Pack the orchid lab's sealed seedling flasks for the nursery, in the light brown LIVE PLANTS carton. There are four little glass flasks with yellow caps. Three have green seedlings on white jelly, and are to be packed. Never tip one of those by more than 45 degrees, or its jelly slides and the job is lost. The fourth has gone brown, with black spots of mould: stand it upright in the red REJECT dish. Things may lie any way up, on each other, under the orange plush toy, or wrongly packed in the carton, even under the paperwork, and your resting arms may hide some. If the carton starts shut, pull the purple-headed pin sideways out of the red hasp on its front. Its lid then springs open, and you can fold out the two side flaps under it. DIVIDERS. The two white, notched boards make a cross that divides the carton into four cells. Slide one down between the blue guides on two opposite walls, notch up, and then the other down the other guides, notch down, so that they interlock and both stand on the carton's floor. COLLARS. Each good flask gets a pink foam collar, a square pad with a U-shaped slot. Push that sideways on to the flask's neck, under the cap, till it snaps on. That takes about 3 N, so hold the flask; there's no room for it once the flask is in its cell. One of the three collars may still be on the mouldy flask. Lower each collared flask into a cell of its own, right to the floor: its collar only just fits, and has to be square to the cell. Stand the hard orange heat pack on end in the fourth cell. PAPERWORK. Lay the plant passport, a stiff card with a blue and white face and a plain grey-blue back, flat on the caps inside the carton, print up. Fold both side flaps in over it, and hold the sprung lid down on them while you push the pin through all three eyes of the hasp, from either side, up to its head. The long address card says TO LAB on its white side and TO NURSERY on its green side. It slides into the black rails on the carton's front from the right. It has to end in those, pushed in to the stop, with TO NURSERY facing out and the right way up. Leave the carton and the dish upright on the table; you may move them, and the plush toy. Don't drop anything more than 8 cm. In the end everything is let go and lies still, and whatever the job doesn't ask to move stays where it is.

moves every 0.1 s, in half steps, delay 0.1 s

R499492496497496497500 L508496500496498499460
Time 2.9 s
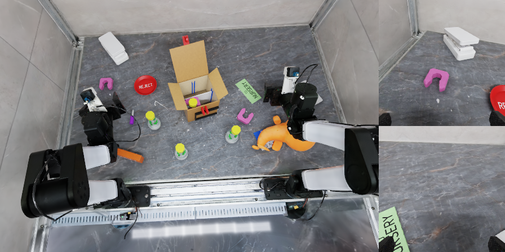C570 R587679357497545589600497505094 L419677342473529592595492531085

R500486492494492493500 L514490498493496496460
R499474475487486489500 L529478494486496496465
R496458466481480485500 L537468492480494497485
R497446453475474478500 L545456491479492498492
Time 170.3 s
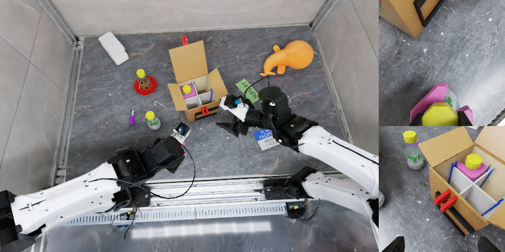C570 R530665321426556537541494591074 L492672293534583545580500440031

R522500504492510494500 L530388548497498503490
R509500495495504495500 L537386564496496501490
R507498494 L542382573498494499490
R503494495 L543400592498494501490
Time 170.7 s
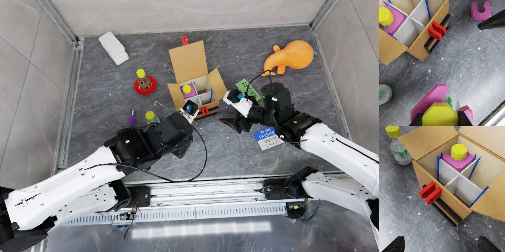C570 R533666322429559538545496589074 L499651304533583546582500443031

R503492495 L545420606498492501490
R501492496 L540454620498492501490
R499492498 L539476628496492501490
L533492636498490501490
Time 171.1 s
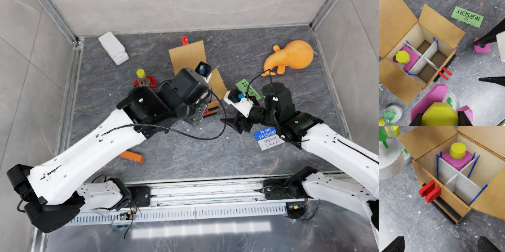C570 R533665322429559539545496589074 L507641323529583547586500448031

L530494643502490499490
L519502640503488497490
L510506637505488496490
L508520600505492496490
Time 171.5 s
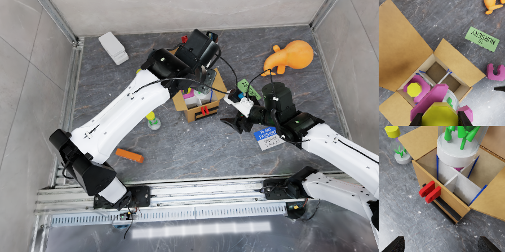C570 R533665322429560538545496589074 L511643348524584550590500457031

L513534567505496496490
L513528532505502495490
L510516520507502494490
L508510514505502495490
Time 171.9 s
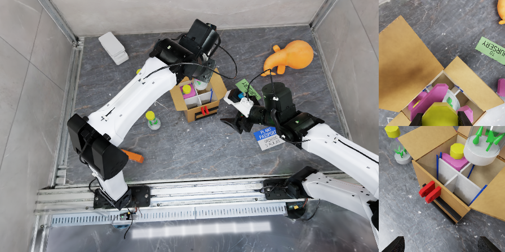C570 R533665322429560538545496589074 L511647352523584550591501458031

L509502510505502495490
L508496512507502494490
L508496512505502495490
L505498511505502495490
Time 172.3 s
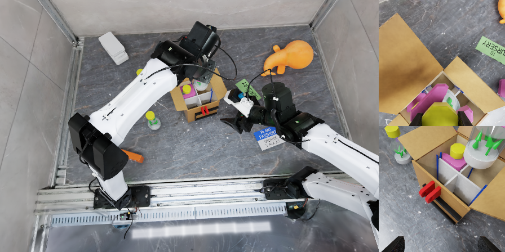C570 R533665322429560538545496589074 L512648352523584550591501458031

L505498509505502495490
L505498509
L502496506
L500490506
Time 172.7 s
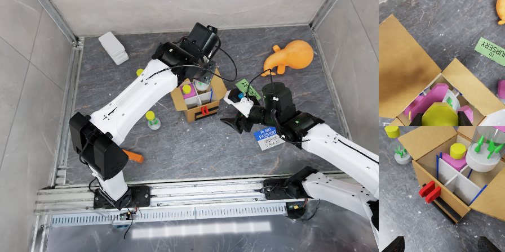C570 R533665322429560538545496589074 L513648353525583551590500457031

L499492504
L496494501
L496496499
L496496499
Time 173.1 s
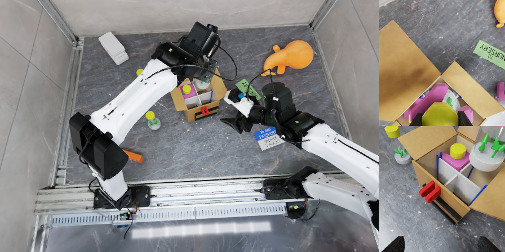C570 R533665322429560538545496589074 L513648354525582551590499457031

L498496499
L498496499
L499496498
L499496498
L499496498
L499496498
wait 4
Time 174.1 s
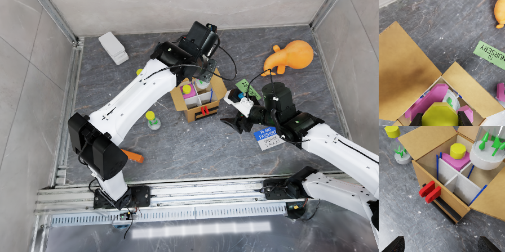C570 R533665322429559539545496589074 L512648353525582551590499457031

hold
L499506498
L499510498
L499520496
L500524500
L505524509502502499490
L511520518
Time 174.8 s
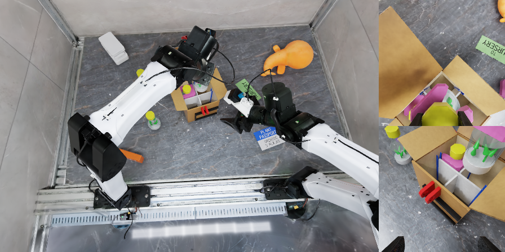C570 R533665322429559539545496589074 L512652352524583550590500457031

L516516529
L518524534
L515536531
L515548529
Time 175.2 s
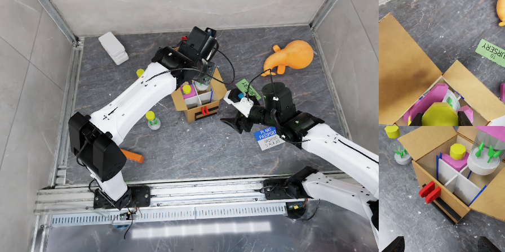C570 R533665322429559539545496589074 L513652355525582552590500457031

L512552521
L510556514
L507562504
L506558500
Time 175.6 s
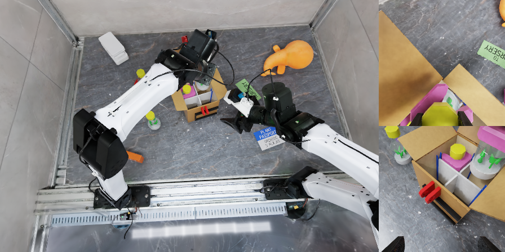C570 R533665322429559539545496589074 L513658355525582551590500457031

L506544500
L509528502
L511516503
L509510504
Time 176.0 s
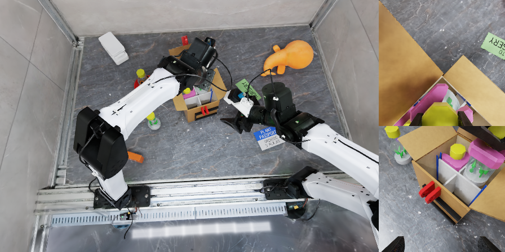C570 R533665322429559539545496589074 L513662355525583551590500456031

L509506504
L509508502
L509508502
L507508502
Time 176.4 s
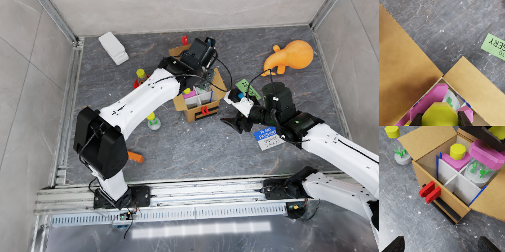C570 R533665322429559539545496589074 L513662355525582551590500456031

L505508503
L502508501
L502510501
L500510500
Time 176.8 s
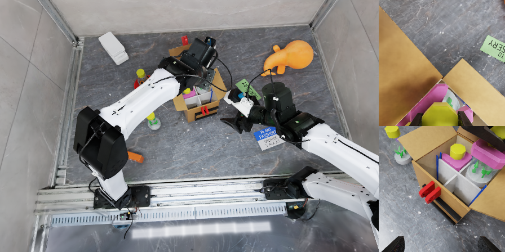C570 R533665322429559539545496589074 L513662355526582552590499456031

L500508500
L500508500
L500508500
L502508499
L500508500
L500506500
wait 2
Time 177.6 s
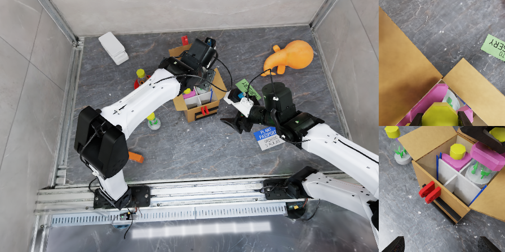C570 R533665322429559539545496589074 L513663355525582551590500456031

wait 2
L500502500
L499504498502500499490
L501514496
L503522495501500498490
L504530499
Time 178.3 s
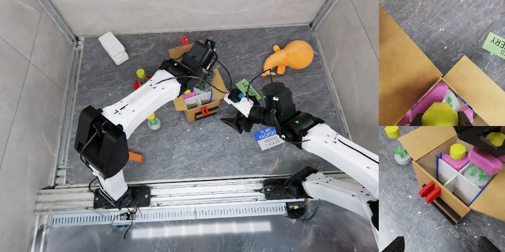C570 R533665322429559539545496589074 L513666355524583550590500456031

L505536505501500498490
L505540509
L506544515500500500490
L506540513
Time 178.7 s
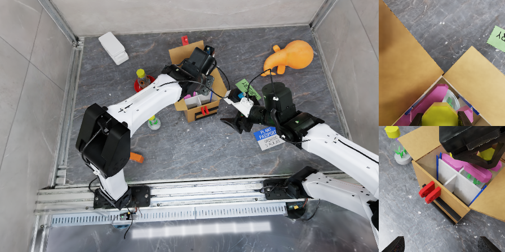C570 R533665322429559539545496589074 L513673355524583550590500457031

L506534513
L502530506
L501526502
L500522500
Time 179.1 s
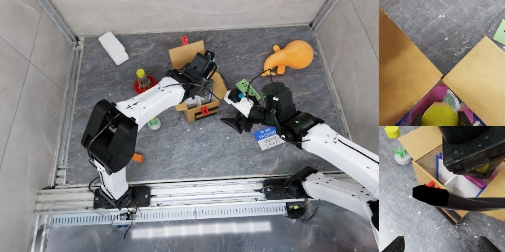C570 R533665322429559539545496589074 L514678356525583551590500457031

L496526493498500501490
L494524493
L494524493
L495514495
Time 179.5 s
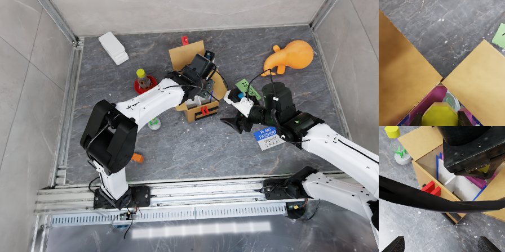C570 R533665322429559539545496589074 L514678356525582552590500457031

L495504495498500501490
L495504495
L495506495
L495506495
L495506495
L495506495
L495506495
L496506495
L496506495
L496506495
L496504495
L498504494
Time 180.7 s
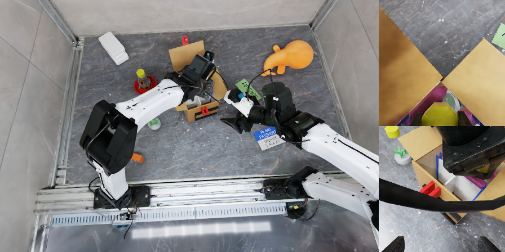C570 R533665322429559539545496589074 L514678356525582552590499457031

L496504495
L496504495
L496504495
R508494491500496500514 L496504495499502502514
R514486484500494500514 L497504497499500502506
R532472474501498502508 L495488495497500503505
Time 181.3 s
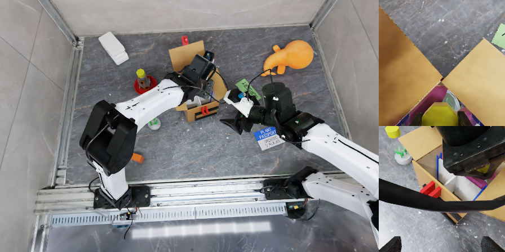C570 R533665322429560538544496590087 L513679355525582551590500457040

R549454469501502502500 L499462498
R562480478491536498500 L497438497
R566520485478566496500 L498414499500500500500
R562558505468598497500 L501396504503500497540
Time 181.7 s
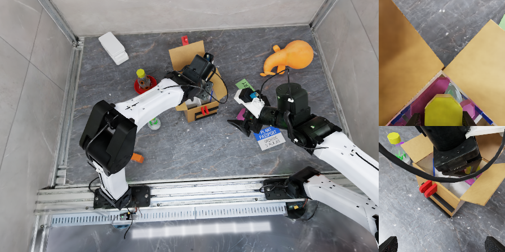C570 R541658319435558549559497581087 L512676354523585547590500456046

R560584520462618498500 L504386507507500496540
R558582529465628500500 L503394503507500496527
R561568532471632500500 L500408500505500496507
R566562527475634499500 L498418499
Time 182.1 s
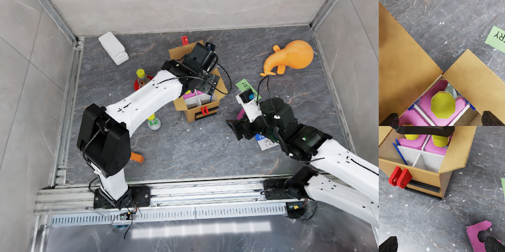C570 R543670320462570560587507548087 L513666354523584548590500456082

R567552525479634498500 L498418501
R565544523482632497500 L500414500503500497500
R565546517483628492500 L500414500502500499500
R566546519487618489500 L501404504504498499500
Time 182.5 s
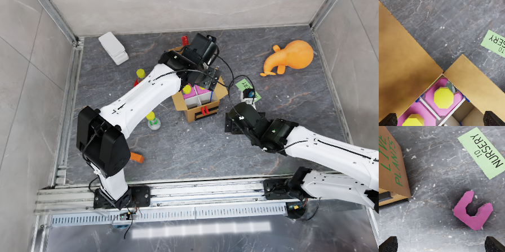C570 R547681325505581558598506482087 L513654354523584549590500456082

R564544519488608489500 L502400506506496498500
R555538518495582491500 L488410493512488497500
R548532515500558494500 L475428478518478497500
R546522501504534491500 L449452454524466497500
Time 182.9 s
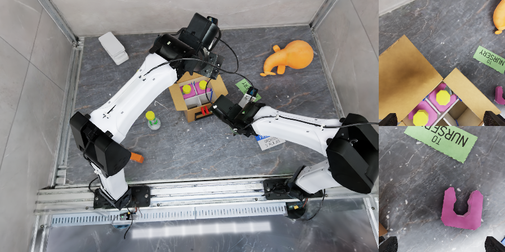C570 R549688329524585547585505448087 L511644353522582554592501461082

R544514494502520487500 L434450442536458494500
R540504493502512487500 L423444443545452491500
R538504493500508485500 L424440451551450488500
R537504492499506484500 L423446455551448488500
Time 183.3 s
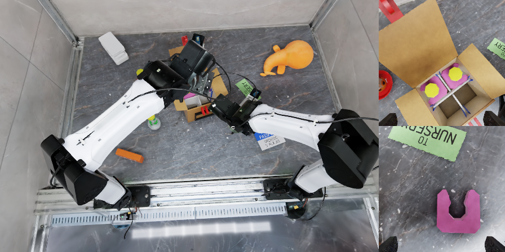C570 R549688329525585547583507444087 L501643340511575565597506476082

R537504492499506484500 L420454452549446490500
R537504492499504484500 L411460442550444492500
R537504492499504484500 L402464434550442492500
R533504493500504485500 L410484438547446491500
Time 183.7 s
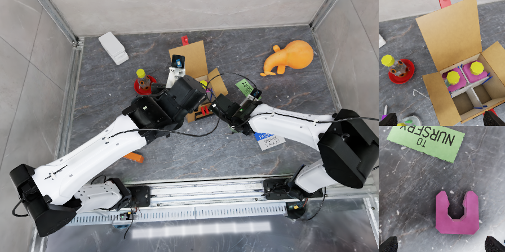C570 R551689329527584547582505443087 L489642328497562579600508498082

R525502493499502488500 L421502448546450487500
R513500496500502494500 L442544464540458487500
R506500498 L460570476537466483500
L471584487532472487500
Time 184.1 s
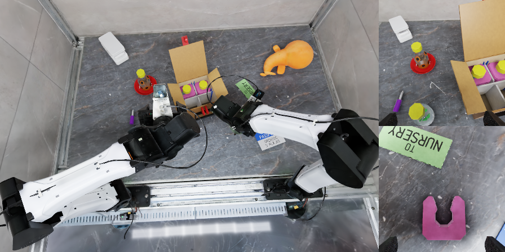C570 R554689328532582547582501442087 L479653319483550585598507516082

L481584491528476490500
L486568496526480488500
L490562494524482489500
L490552494525484487500
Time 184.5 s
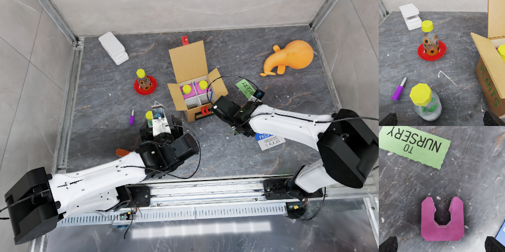C570 R554689328532582547582501442087 L474671315476545586597506524082

L493548496523486487500
L490550494524486489500
L490550494522486490500
L490552494523488492500
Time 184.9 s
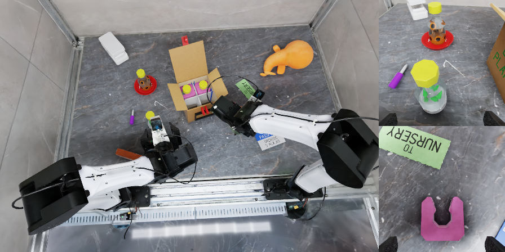C570 R554689328532582547582501442087 L472683313472541587596503529082

L490552493521488492500
L493546496519490493500
L495540497519492493500
L494520508516492498500
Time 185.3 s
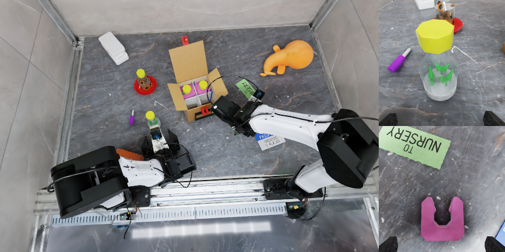C570 R554689328532582547582501442087 L469695311468539587594502533082

L490504515515492500500
L493492521513494501500
L491490521509496504500
L491492521506498507500
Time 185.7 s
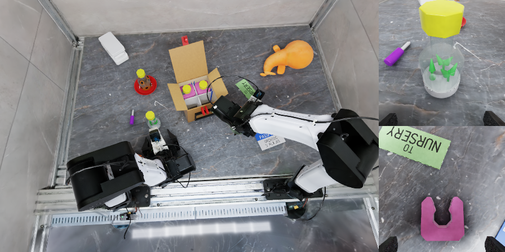C570 R554689328532582547582501442087 L468697312468538587594499535082

L493492521504498505500
L495494520504498505500
L497494518
L500496515
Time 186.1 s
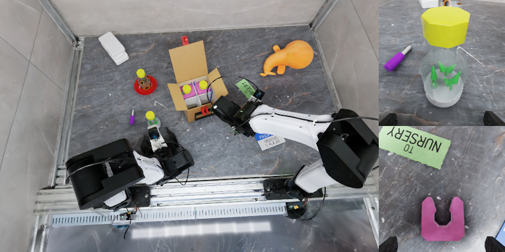C570 R554689328532582547582501442087 L467696314467536587593498536082

L501496510
L500498508
L500498506
L497498505
